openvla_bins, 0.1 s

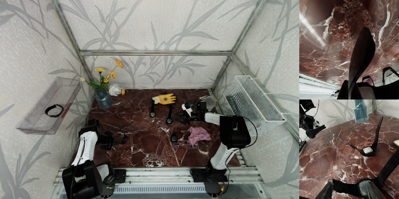R 199 127 888, -96 5 27, 20 -56 80, 49. L -216 280 793, 48 43 77, 21 -90 38, 3. Camera 880, 0 -64 -77

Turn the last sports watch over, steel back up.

128 128 128 128 128 128 137 132 128 128 137 136 136 0
